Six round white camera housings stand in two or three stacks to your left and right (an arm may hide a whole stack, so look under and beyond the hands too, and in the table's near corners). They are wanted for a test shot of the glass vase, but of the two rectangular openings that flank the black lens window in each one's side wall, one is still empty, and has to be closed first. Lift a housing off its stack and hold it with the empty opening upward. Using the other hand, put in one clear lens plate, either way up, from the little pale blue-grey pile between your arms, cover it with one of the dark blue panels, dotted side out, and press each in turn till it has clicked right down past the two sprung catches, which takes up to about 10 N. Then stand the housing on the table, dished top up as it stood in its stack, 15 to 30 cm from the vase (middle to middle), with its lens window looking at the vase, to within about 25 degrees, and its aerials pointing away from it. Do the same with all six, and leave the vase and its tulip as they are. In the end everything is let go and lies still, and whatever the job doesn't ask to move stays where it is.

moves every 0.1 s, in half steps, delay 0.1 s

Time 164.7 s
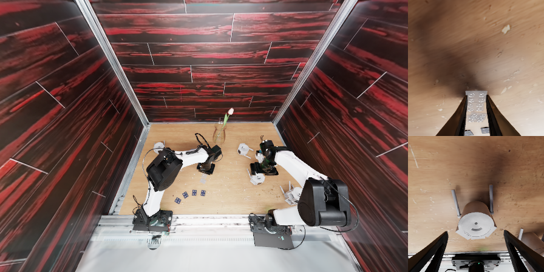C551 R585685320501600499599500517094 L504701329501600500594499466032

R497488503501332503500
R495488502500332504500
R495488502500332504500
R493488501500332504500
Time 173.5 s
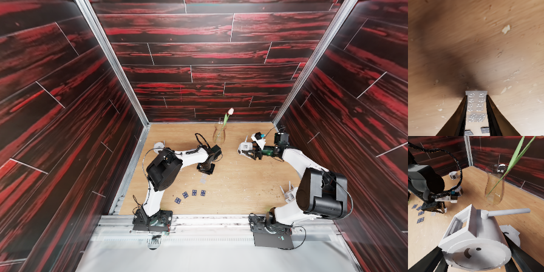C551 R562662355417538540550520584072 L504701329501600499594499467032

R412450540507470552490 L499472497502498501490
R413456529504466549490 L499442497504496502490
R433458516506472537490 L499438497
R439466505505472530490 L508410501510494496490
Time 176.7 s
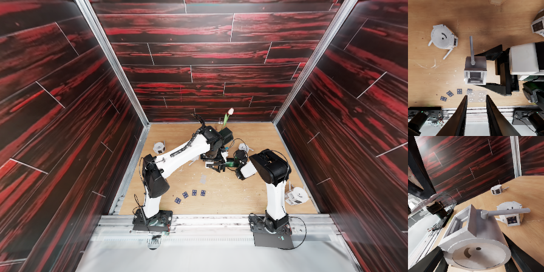C551 R507674336400501504504543590072 L509657330500599517600501497032

R496492505 L503490508507504499490
R498496506 L503486508508504497490
R498498504 L503486508508504497490
L503486508508504497490
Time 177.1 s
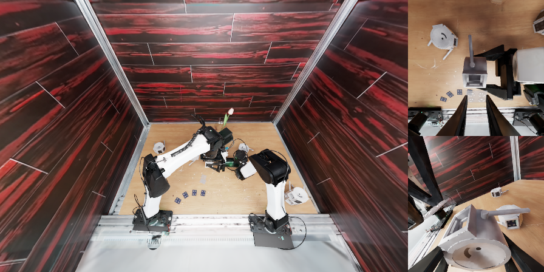C551 R507673337400500505505541591072 L509657331500599517600501496032

L501486507507504499490
L500488504
L499488502
L502488501
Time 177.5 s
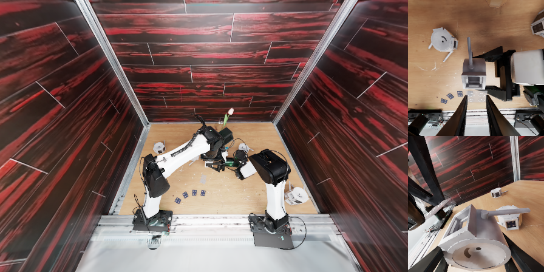C551 R506673337400500505505540591072 L509657332500598519600501495032

L501488498
L501488498
L503490499
L503490499
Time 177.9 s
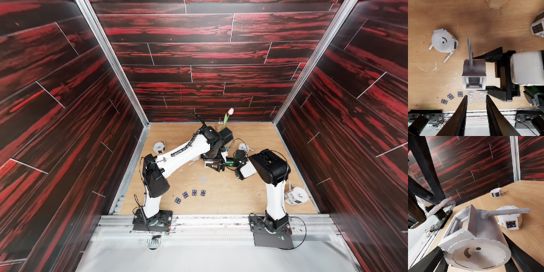C551 R506673337400500505505540591072 L509657332500598520600501495032

L503492499
L503494499
L500496500
hold
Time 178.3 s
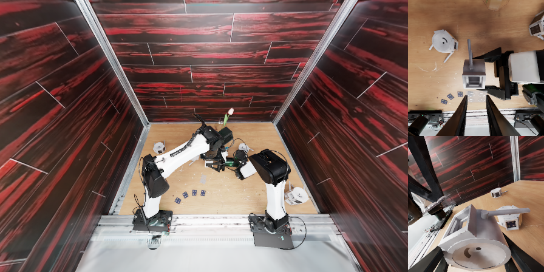C551 R506673337400500505505540591072 L509656332500598520600501495032

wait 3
L498510504
L497518507501500498490
L496524509
L494524508
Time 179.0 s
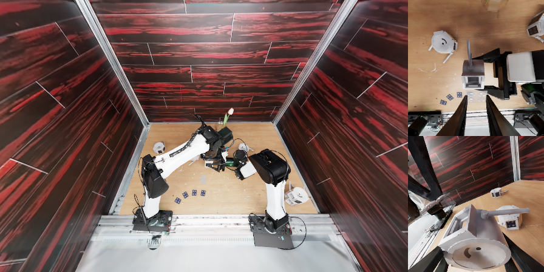C551 R506673337400500505505540591072 L509656332502598521600500494032

L495524511502500501490
L495526513
L491528511
L491524511
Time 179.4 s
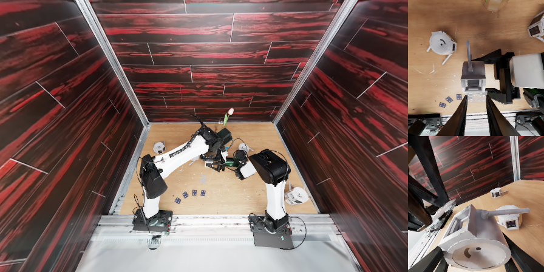C551 R506673337400500505505540591072 L509659333502598522600499494032

L491522511
L492520510
L493518508
L493516506
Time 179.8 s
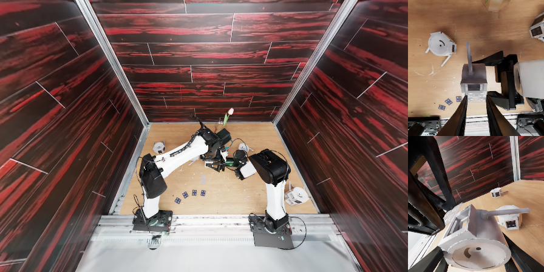C551 R506673337400500505505540591072 L509660334502598522600499494032

L491514505
L491514505
L490514503
L490512503
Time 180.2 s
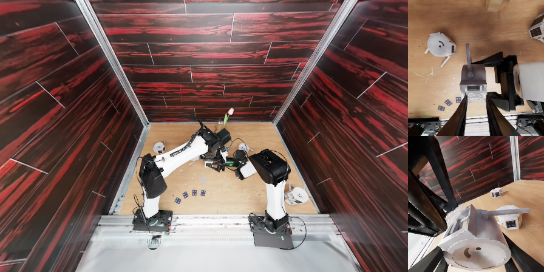C551 R506673337400500505505540591072 L509661334503597522600499494032

L490510503
L495504502
hold
hold
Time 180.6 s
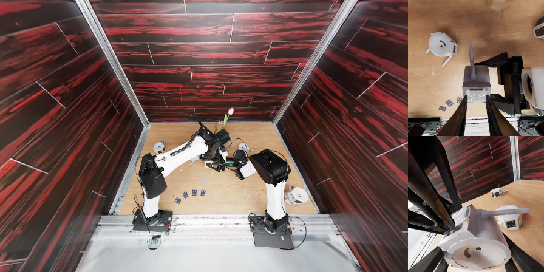C551 R506673337400500505505540591072 L508662335501598522600500494032

hold
L501502498500500500514
L500502500500500500507
hold
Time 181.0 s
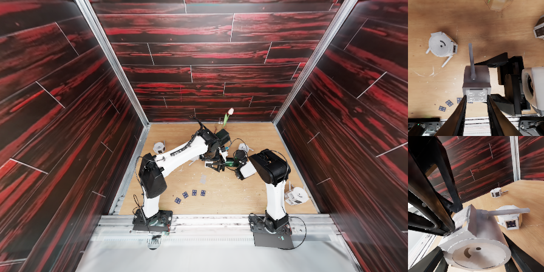C551 R506673337400500505505540591072 L508662335501598522600500494042

hold
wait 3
L501498498
L501496498
L501496498500500500461
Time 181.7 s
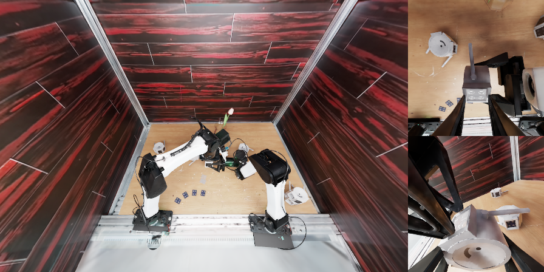C551 R506673337400500505505540591072 L508662335501598522600500494039

L501496498500500500461
L501496498500500500485
hold
hold
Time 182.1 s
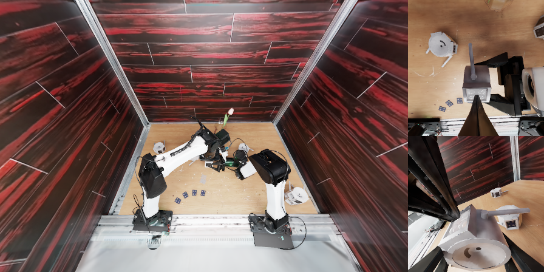C551 R506673337400500505505540591072 L508662335501598522600500494000

hold
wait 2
L502496501
hold
hold
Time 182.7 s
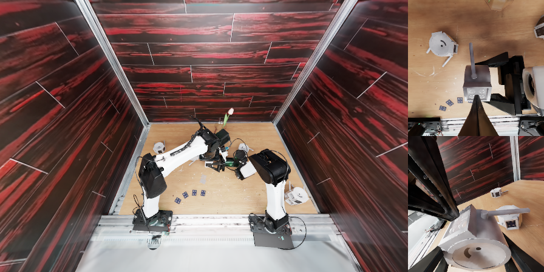C551 R506673337400500505505540591072 L508662335501598522600500494000

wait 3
L500504500
L500508500
L501510503
L501514503
L501516503
L499518502
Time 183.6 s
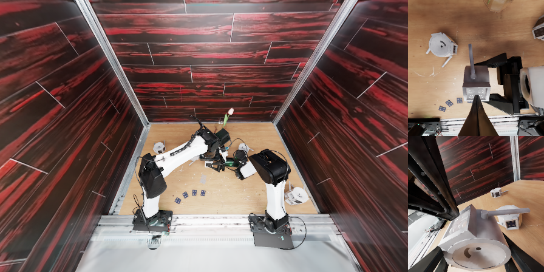C551 R506673337400500505505540591072 L508661335502597522600499494000

L499524502
L497530503
L498534506
L499538508
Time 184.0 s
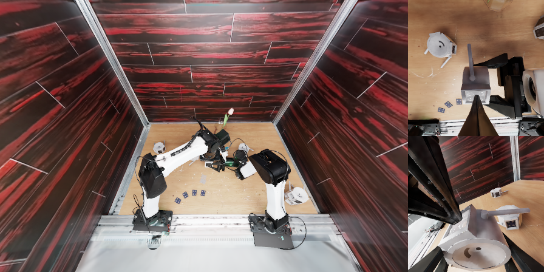C551 R506674337400501505505541591072 L508664335502597522600499494000

R500496500 L500544511498504484500
R499492502 L500554511497508471500
R499486502506500502490 L502560512496508472500
R500480500509500504490 L503564514493506484500
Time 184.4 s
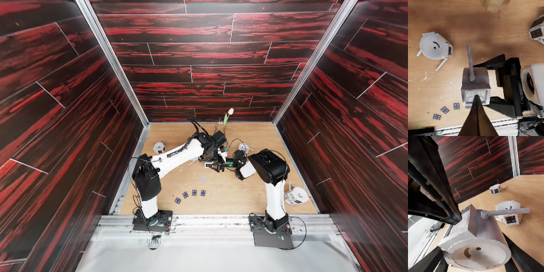C551 R506676337400503506506545589072 L508666336514596524599487492000

R500478500511498505490 L503574514493504497500
R501476498511498505490 L499584513490502503500
R499474493513494505490 L495582507491502505500
R496470490515494506490 L491586505488500508500
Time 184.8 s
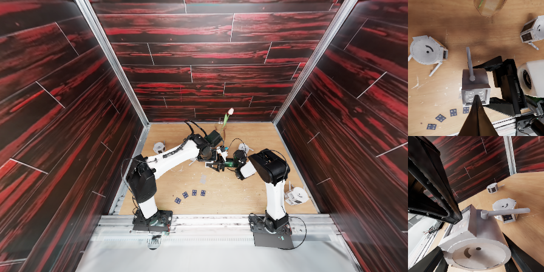C551 R507678339400505509510548587072 L509667338519595526598483490000

R494468489517492507490 L490592504487500510500
R492468488517492507490 L490598504487500510500
R492468488517492507490 L490598504487500510500
R492468488517492507490 L489602506487500512500
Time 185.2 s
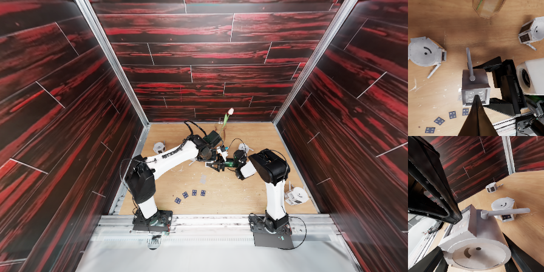C551 R508678339401505509511548587072 L509668338521594527598481490000

R493466486519492508490 L487606505486500514500
R493466486519490508490 L487612505486500514500
R493464486520490508490 L487616505486498514500
R491460485522490509490 L485614505485498515500
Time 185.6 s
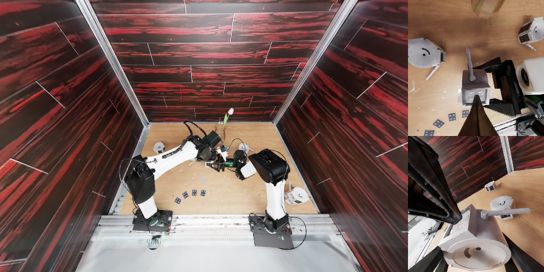C551 R508679339401506511512550585072 L509669339522594527597480489000

R489458485524488510490 L483610504483498515500
R488456482526488511490 L482608501482498517500
R488456482526486511490 L483608499469500518500
R488456482526486511490 L484608498455502520500
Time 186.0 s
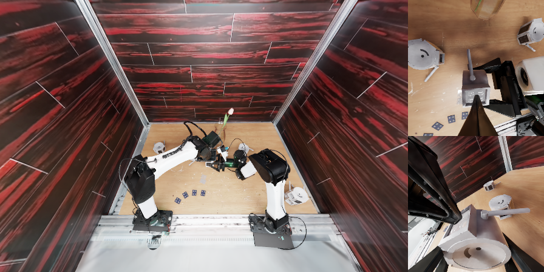C551 R508680340401507512513551585072 L509669339523594527597480489000

R488454482526486511490 L483608495442506521500
R487454479526486511490 L480608490437508522500
R485454474526484511490 L477608486449506520500
R485454474526484511490 L477606486462504519500
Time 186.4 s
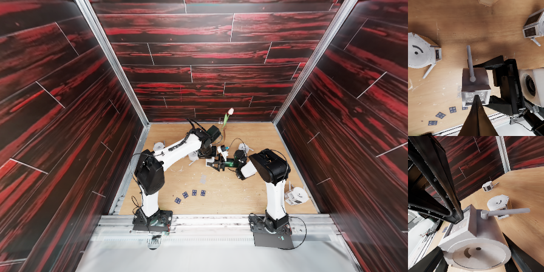C551 R509680340401507513515551585072 L510669340522597507597479490000

R485454474526484511490 L477604486473502519500
R486452477528484511490 L479604489477502519500
R488452482528484511490 L481604492480502518500
R491452485528488511490 L484602496482502518500
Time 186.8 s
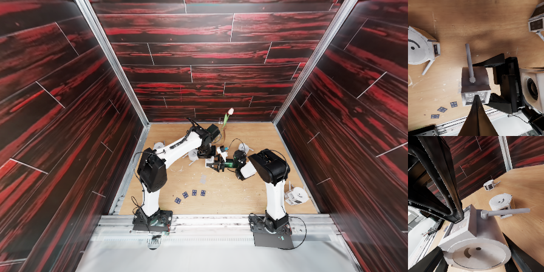C551 R508680339401507510513552585072 L509670339521598502597479490000

R493452491528490511490 L486602498484500517500
R493452495528492511490 L486602503486500518500
R494452498528494511490 L489602506487500516500
R496452500528496511490 L488602508489500517500
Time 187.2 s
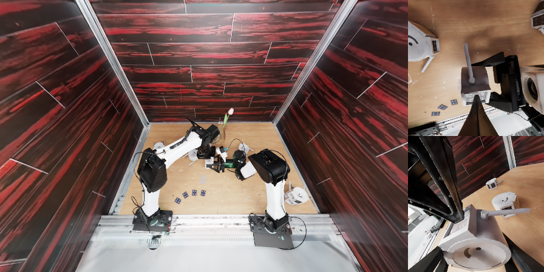C551 R507680337401507507510552585072 L509670337521598500597479490000

R496452500528496511490 L487602510489500517500
R495452502528496511490 L487602510489500517500
R495452502528496511490 L489602511489500517500
R495452502527498513490 L489602511491500518500
R496452505527498513490 L488602513491500518500
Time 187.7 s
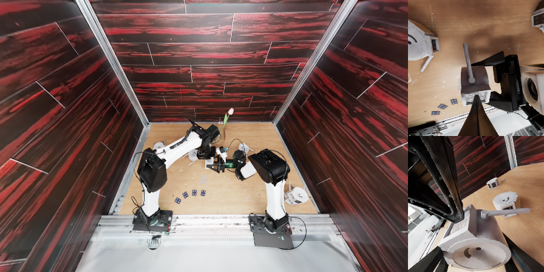C551 R507680337400507507510552585072 L509670337521598499597479491000

R496452505527498513490 L488602513491500518500
R496452505527498513490 L489574506491500518500
R496452505527498513490 L487548499491500518500
R496452505527498513490 L487522495491500516500
R500460506524502510490 L490504492491500516500
R503472510517506507490 L494506493503498519500
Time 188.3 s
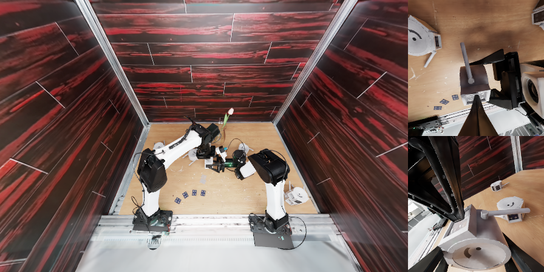C551 R506676336400503502503545589072 L508665335519598497598481490000

R505486513509510504490 L497510497515494521500
R505504515502512501490 L496518500524490525500
R507514516496512498490 L496516500526488526500
R506520517491512496490 L497512503529488525500
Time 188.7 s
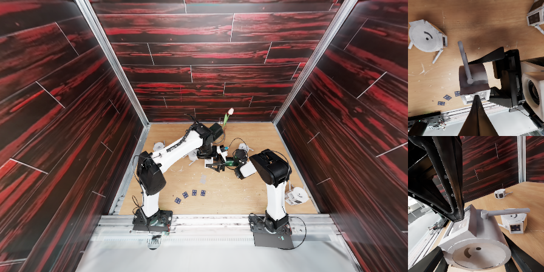C551 R506670335400499500499536593072 L508660333511599509599489489000

R508526518487512495490 L497506501530488523500
R506530517483512493490 L497512503521488517500
R507536516480510492490 L496516505511490511500
R507540516476510490490 L495524507502492505500
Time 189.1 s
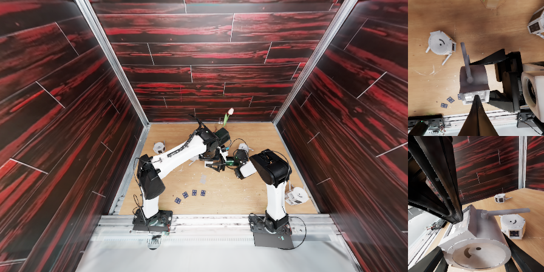C551 R506668335400496501500530595072 L509658332503598522600499491000

R505542513474508489490 L495528507500494504500
R505542509474506489490 L496530505
R503540503476504490490 L497532503
R502536501480502492490 L497534503
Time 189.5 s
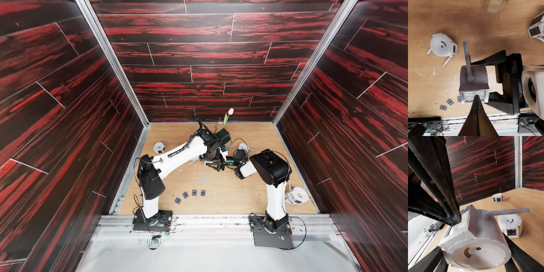C551 R506669337400497504503533594072 L508659333503597523600499492000

R503532499483500493490 L498534504
R503526497485500494490 L498538506
R502520496489500495490 L497540507
R502516496493500497490 L499544508
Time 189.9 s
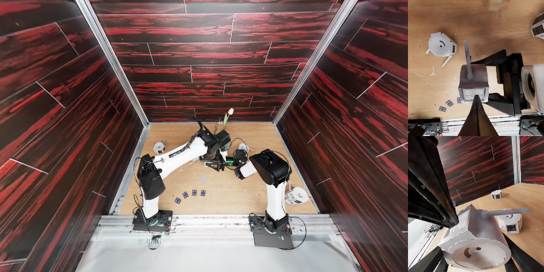C551 R506672337400500505505539592072 L508662333502597523600500492000

R501508498 L498546510
L499552513495500485500
R500496500 L499558513495504470500
R498488499507498505490 L499562513494506472500
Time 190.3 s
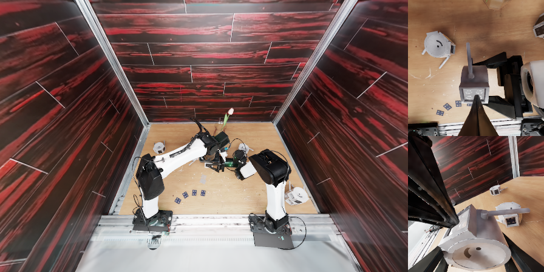C551 R506676337400504506507545589072 L508666334509597524599493493000

R498478499510496506490 L501564513493506484500
R499476497512496507490 L500572515493504497500
R497474497515494506490 L497584514492502503500
R496470494515494506490 L492578510491500507500
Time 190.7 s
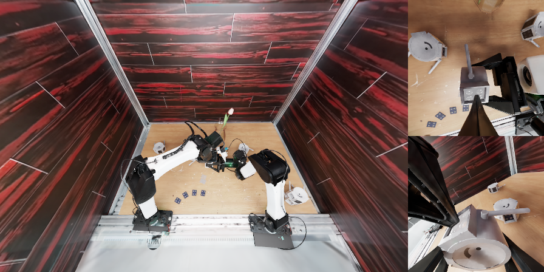C551 R507677338400504508509547588072 L509668336519595525598483490000

R494472493515494506490 L489582506490500509500
R493470491515492506490 L485588505489500511500
R491470490515492506490 L484592507489500511500
R491470490515492506490 L485592505487498512500
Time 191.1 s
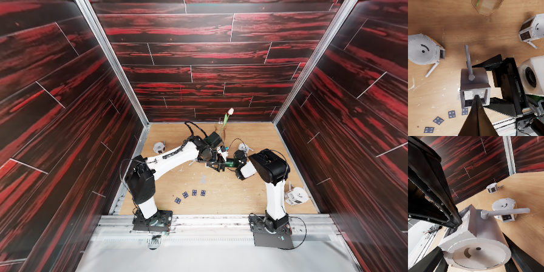C551 R508678338400504509510547587072 L509668337521594526598481489000

R493470491517492507490 L484598507486498514500
R491468490517492507490 L483602506486498514500
R491468490517492507490 L482608508486498514500
R491468490519492508490 L482612508488498514500
